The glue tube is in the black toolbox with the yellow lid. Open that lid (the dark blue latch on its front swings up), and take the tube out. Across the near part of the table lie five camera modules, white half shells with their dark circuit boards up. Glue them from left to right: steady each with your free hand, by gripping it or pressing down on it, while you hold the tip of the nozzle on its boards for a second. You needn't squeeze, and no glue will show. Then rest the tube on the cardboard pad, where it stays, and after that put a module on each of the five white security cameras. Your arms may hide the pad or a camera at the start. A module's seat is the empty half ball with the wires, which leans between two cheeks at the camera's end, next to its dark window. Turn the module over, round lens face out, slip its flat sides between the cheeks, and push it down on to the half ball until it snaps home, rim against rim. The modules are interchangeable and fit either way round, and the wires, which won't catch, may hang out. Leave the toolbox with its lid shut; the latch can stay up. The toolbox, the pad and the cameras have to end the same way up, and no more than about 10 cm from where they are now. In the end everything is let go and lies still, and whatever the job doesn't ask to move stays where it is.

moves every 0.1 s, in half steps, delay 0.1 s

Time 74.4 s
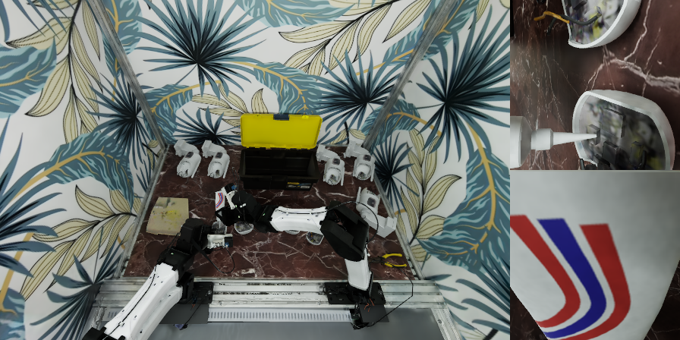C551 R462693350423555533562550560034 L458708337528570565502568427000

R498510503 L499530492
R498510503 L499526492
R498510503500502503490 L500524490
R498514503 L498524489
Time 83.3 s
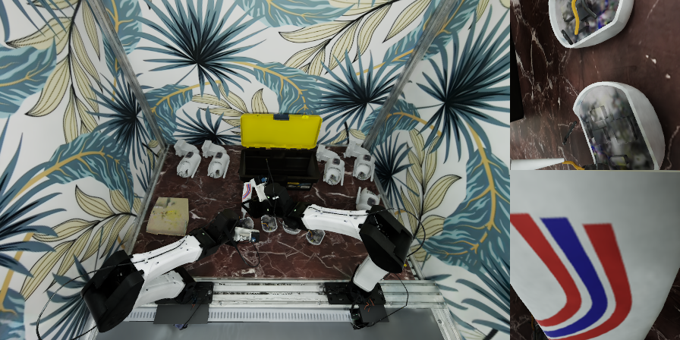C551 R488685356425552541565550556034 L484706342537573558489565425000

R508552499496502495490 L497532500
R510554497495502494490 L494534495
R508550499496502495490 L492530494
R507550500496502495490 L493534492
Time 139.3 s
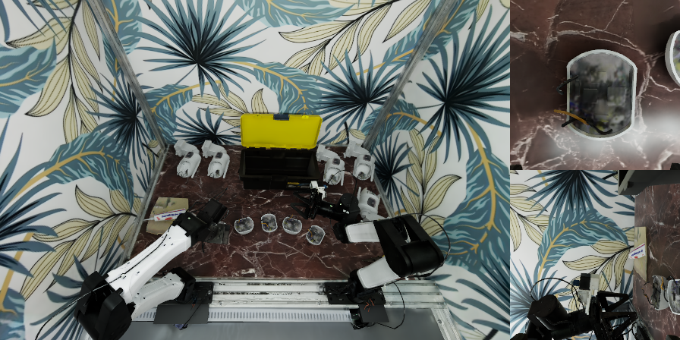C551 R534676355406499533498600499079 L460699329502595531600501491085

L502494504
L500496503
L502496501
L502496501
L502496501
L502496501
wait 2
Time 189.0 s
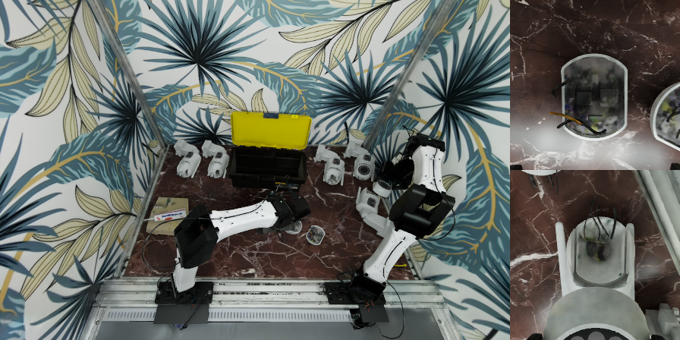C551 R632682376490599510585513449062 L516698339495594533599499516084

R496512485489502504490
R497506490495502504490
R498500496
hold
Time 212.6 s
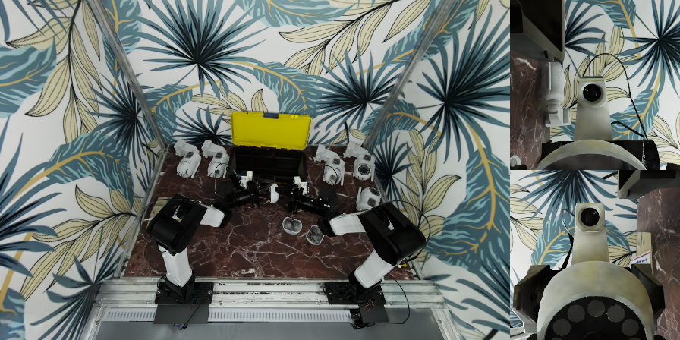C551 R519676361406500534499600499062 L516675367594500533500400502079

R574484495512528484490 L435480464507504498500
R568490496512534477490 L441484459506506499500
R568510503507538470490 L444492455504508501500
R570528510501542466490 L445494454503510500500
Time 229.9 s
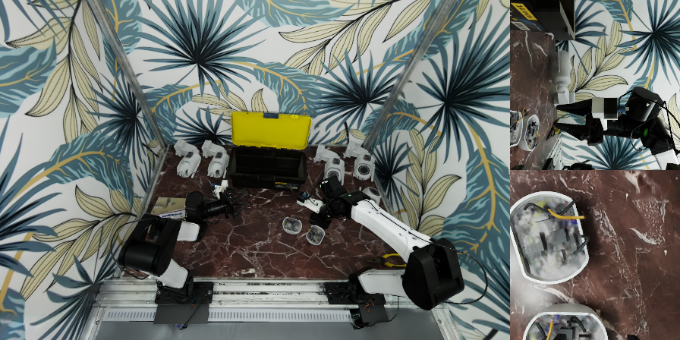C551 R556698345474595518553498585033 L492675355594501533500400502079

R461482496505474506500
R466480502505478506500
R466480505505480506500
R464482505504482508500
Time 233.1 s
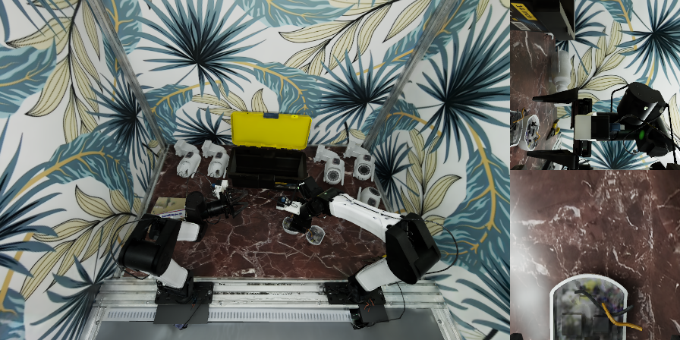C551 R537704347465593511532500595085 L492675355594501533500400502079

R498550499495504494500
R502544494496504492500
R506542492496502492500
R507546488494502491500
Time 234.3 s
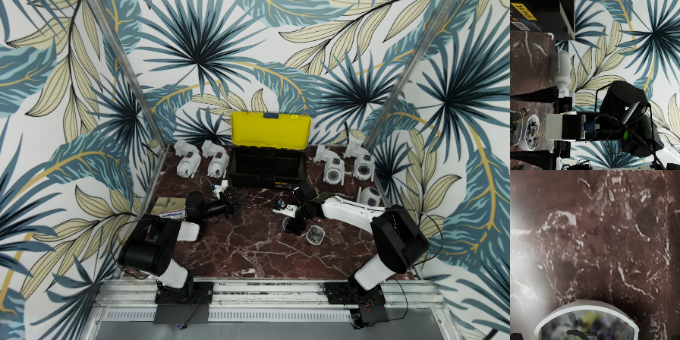C551 R534712348466593511532501595085 L492675355594501533500400502079

R512530487493502492500
R512526487496502492500
R509516492496502495500
R504504498
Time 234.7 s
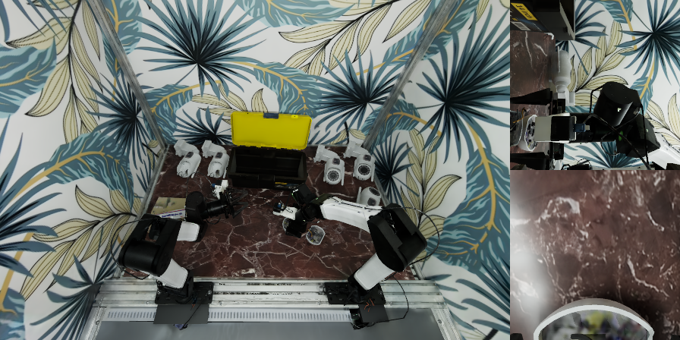C551 R536715346468594508533503594085 L492675355594501533500400502079

hold
R500498503500500500465
R499498502500500500465
R499498502500500500481
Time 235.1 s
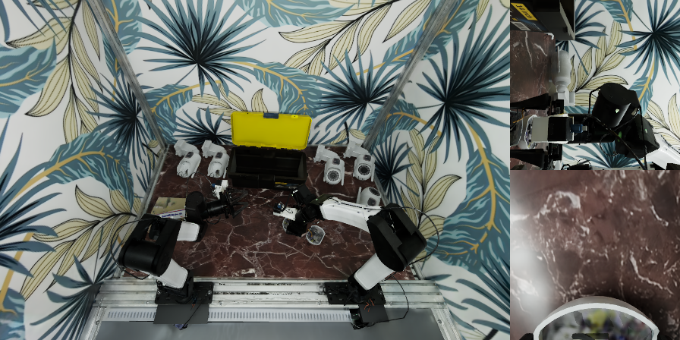C551 R536716346469595508533502594066 L492675355594501533500400502079

R499498502500500500489
R499498502500500500489
R499498502500500500489
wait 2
R504500495497500498490
R507502488495500496490
R507472490
R505440494500500500490
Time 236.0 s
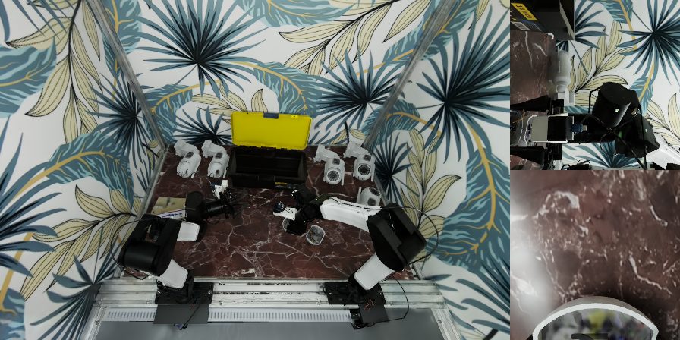C551 R536716346470595508533503594062 L492675355594501533500400502079

R497420498500500503490
R492408501504500508490
R485420504498504513490
R483436500490508517490
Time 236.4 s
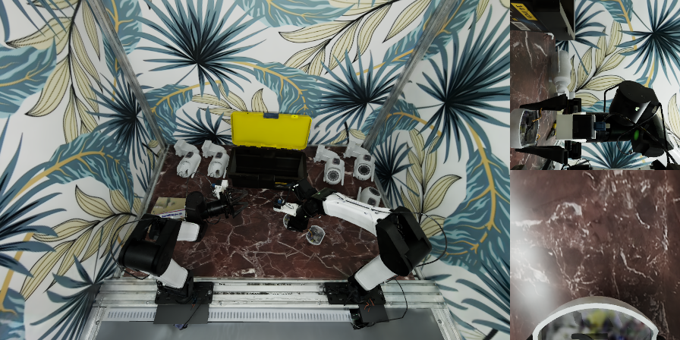C551 R536706347469595508534503594062 L492675355594501533500400502079

R482450501482516527490
R476454505478520536490
R474458511474524541490
R468458513473524542490
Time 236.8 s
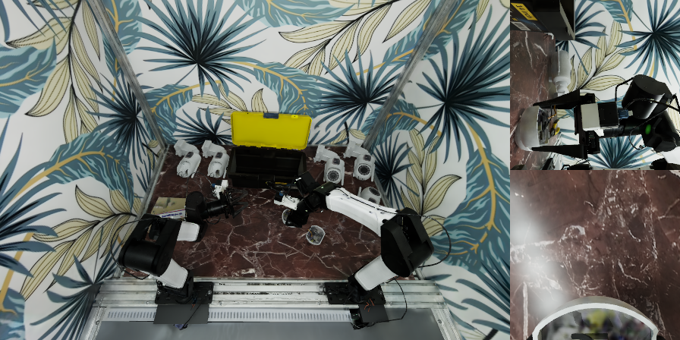C551 R534700348461592504540513591062 L492675355594501533500400502079

R464460515474524545490
R461460516474524545490
R460458520475524546490
R459456524477524548490
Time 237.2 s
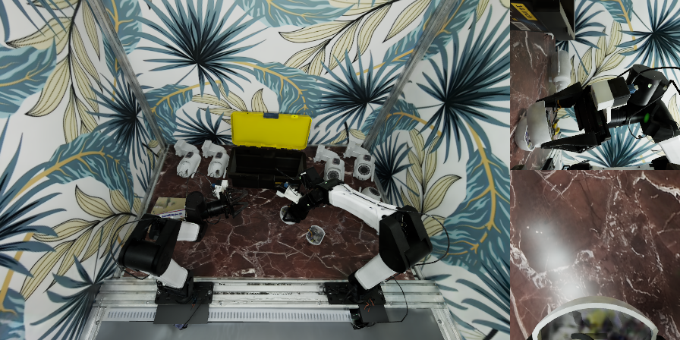C551 R531697350446584499549533581062 L492675355594501533500400502079

R460452527478524549490
R460450527478524549490
R460450527478524549490
R461454526477524550490
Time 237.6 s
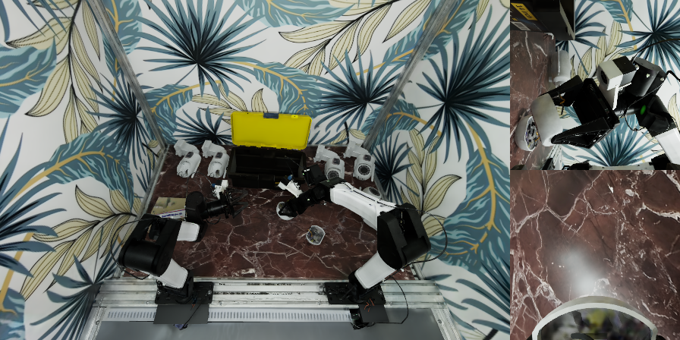C551 R526693353431573498552551569062 L492675355594501533500400502079

R465456524477524550490
R467460520476524549490
R468458523477522548490
R468452526478522549490
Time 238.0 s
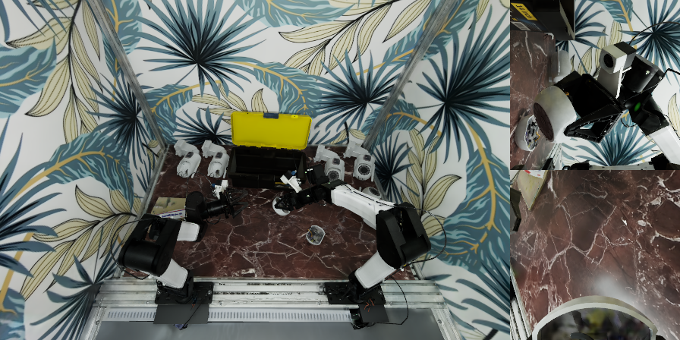C551 R522689357419558501549568554062 L492675355594501533500400502079

R470450527480522550490
R471450526481522548490
R472448524481522548490
R472444527484524548490
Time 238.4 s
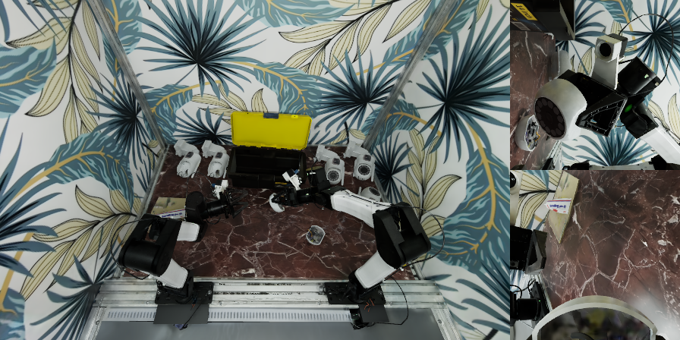C551 R518687360410543506542583536062 L492675355594501533500400502079

R474444525486524549490
R474442525486524549490
R472440524486522549490
R474436525488524549490
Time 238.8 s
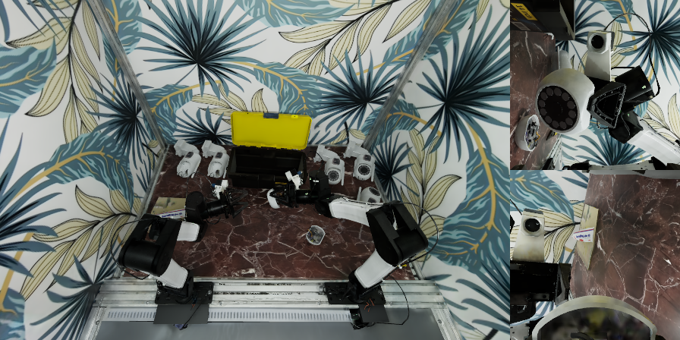C551 R515684363405527515529594518062 L492675355594501533500400502079

R478436526490526547490
R481436526490528547490
R483442520492526541490
R485450514494522535490
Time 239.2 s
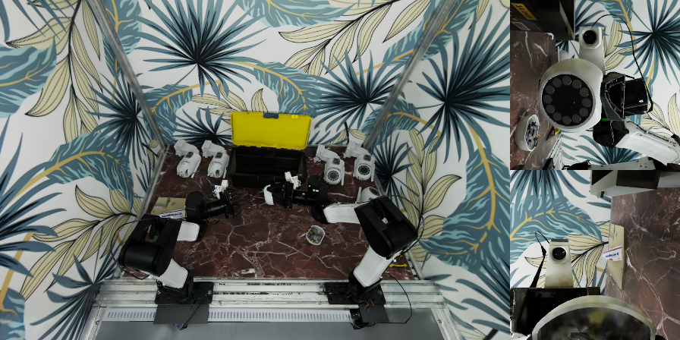C551 R511681366404512524513599502062 L492675355594501533500400502080

R488456509497518530490
R495462506503512522490
R501468506507510518490
R505470504510506513490
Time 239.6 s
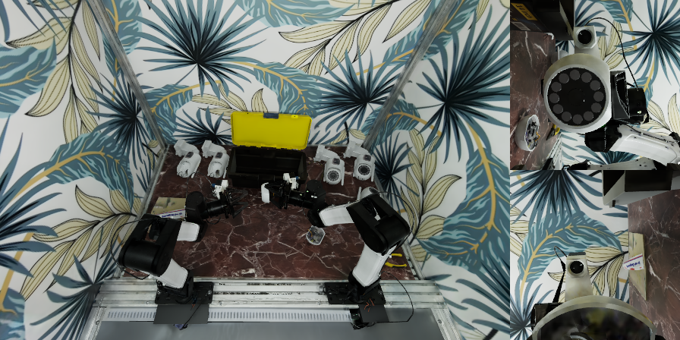C551 R509679367405504530503600494062 L492675355594501533500400502080

R504472501513504510490
R504476498512502507490
R504478498512502507490
R504480498511502506490
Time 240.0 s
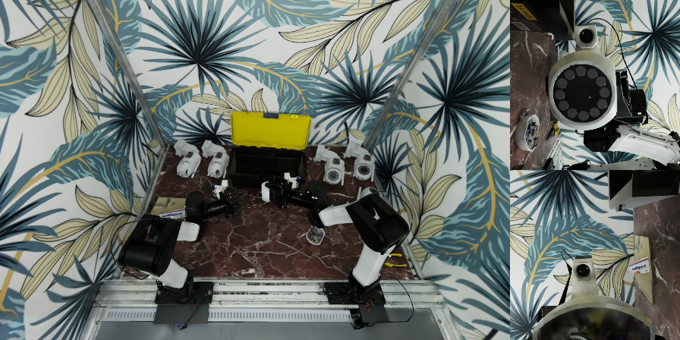C551 R509678367405502531500600494062 L492675355594501533500400502080

R501482498509502504490
R501486498508502503490
R501490498
R501494498
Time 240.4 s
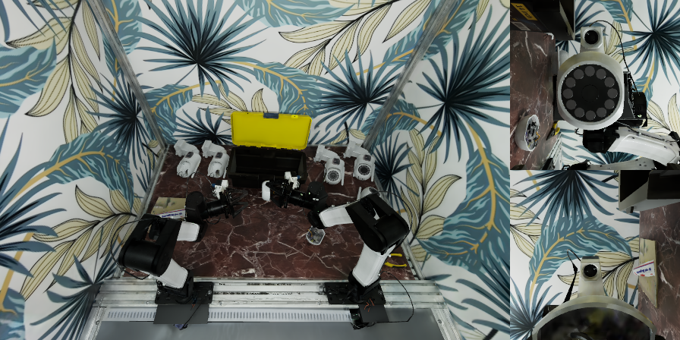C551 R509676367405499533498600498062 L492675355594501533500400502080

R498496499
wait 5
L518502513498498499500
L535504526498496499500
L549506534
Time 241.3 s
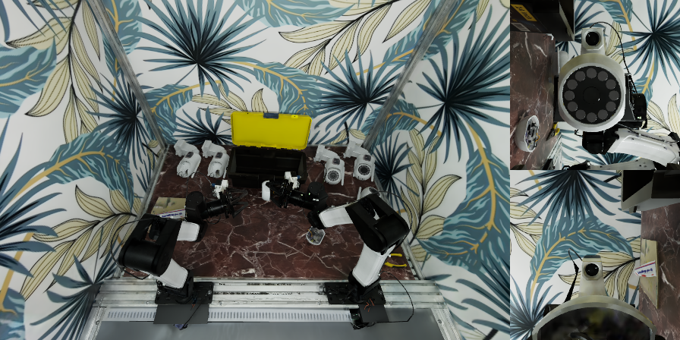C551 R509676367405498533498600499062 L493675356594500533500400501080

L555508533
L535508526497494500500
L530506523497494500500
L529508522497496500500
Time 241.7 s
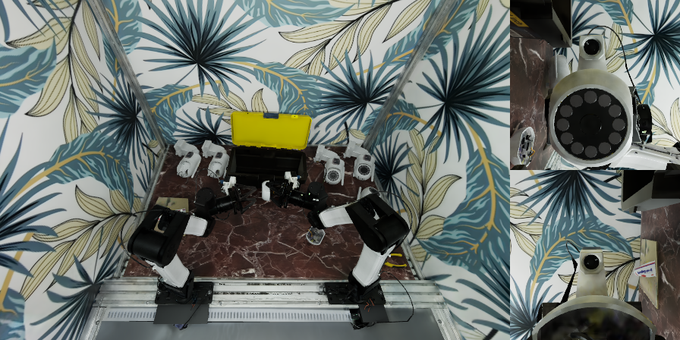C551 R509676367405498533498600499062 L500675360594500534500400501080

L533510520
L524514515494498501500
L520512510494498501500
L520512507494500501500
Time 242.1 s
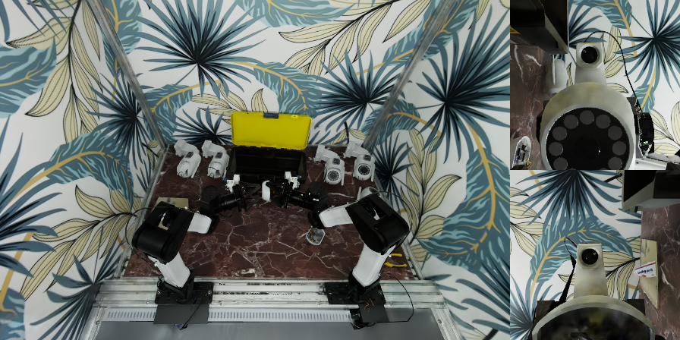C551 R509676367405498533498600499062 L504675362594500534499400500080

L522512507
L522512507
L524512505494502501500
L521512506494502501500
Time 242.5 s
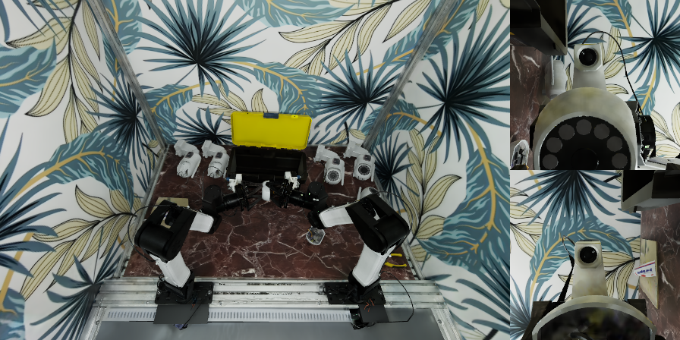C551 R509676367405498533498600499062 L507674363594499534499400500080

L516514505493500502500
L510514503493500502500
L508516503493500502500
L506514502
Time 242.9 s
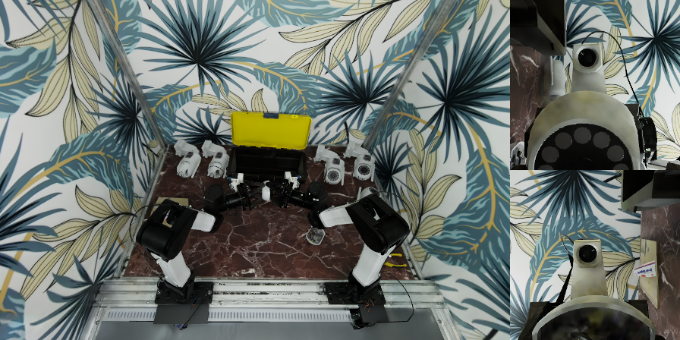C551 R509676367405498533498600499062 L508674363594499534499400500080

L506514502
L506512499
L504510501
L503506500
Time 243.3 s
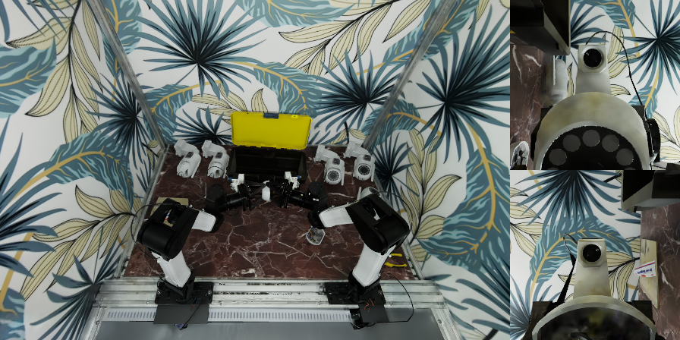C551 R509676367405498533498600499062 L509676363594500534500400502080

hold
hold
hold
L500498500500500500470
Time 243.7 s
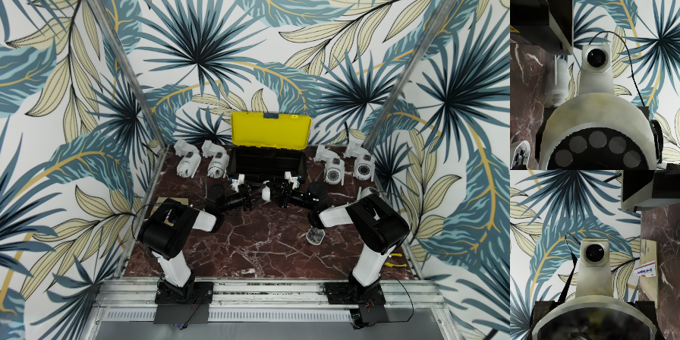C551 R509676367405498533498600499062 L509676364594501534500400503080

L500500500500500500470
L500498500500500500484
L500498500500500500489
L500498500500500500489
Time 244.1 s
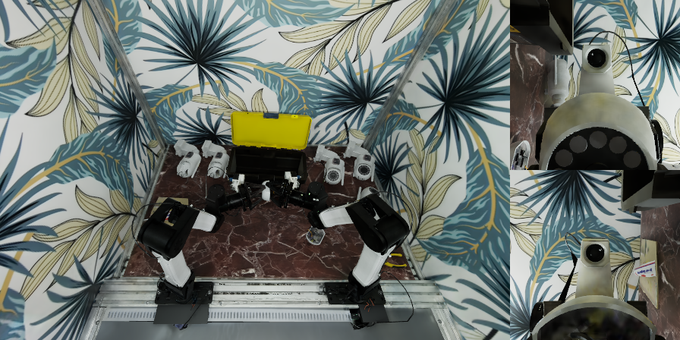C551 R509676367405498533498600499062 L509676364594501534500400503062

L500498500500500500489
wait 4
R500498500500500500524
R500498500500500500524
R500500500500500500517
R501506498 L500492500
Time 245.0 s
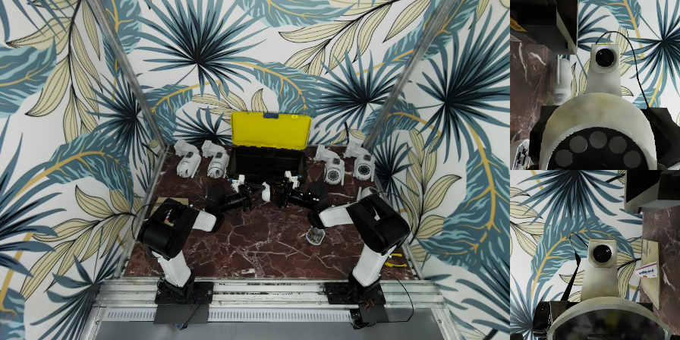C551 R509675367406498533497600500084 L509677364594503534501400505062

R501508498 L500490500
R501508498 L500490500
R501506496498498499500 L501490496505502496490
R500504493500496500500 L503490492507506498490
R524506488498498496500 L478494483504504501490
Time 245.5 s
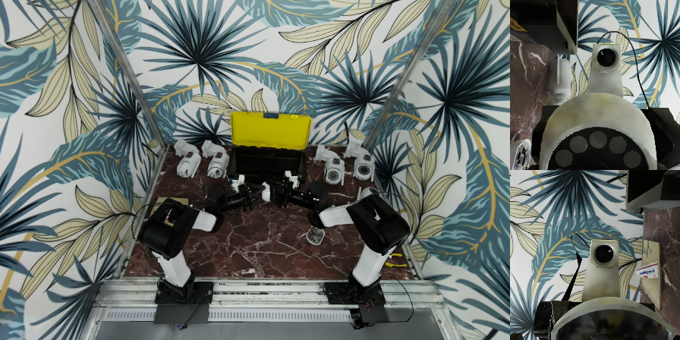C551 R509675367406497533497600500084 L509677364594502534501400504062

R550508483498502493500 L452500477502502507490
R563518472492506481500 L434496471504502518490
R566532469486510472500 L426490472508502529490
R552544461482510461500 L432492474511504536490
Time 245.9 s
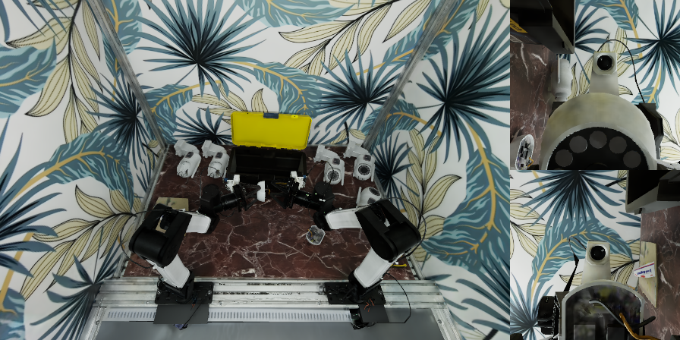C551 R515673365406500535500600501084 L502674362594504535503400501062

R545562456475512454500 L435508474506504542490
R550578457469514447500 L433518483504504545490
R551588458467518443500 L432520487504504548490
R554594458466518442500 L430526490503504550490
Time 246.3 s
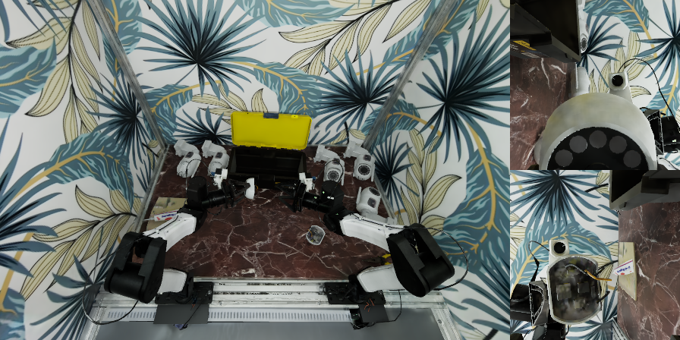C551 R522671360410516540517599498084 L491668362591516539521403492062

R552592457466518442500 L432532491502504551490
R554580458467518443500 L429534495503504550490
R554566458472518444500 L428532499504504551490
R556558459473520445500 L426528505509502552490
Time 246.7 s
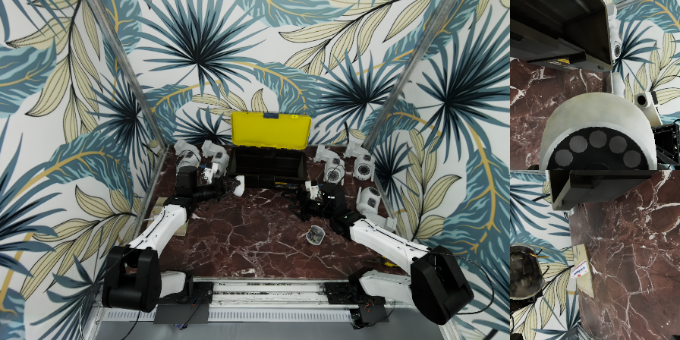C551 R528679354420541544539591485084 L481668365584535543543411488062

R557558457473520445500 L427528511512502551490
R561560458472520444500 L430538517509502552490
R564560458472522444500 L432546521506502549490
R565558456473522442500 L434546528507500548490
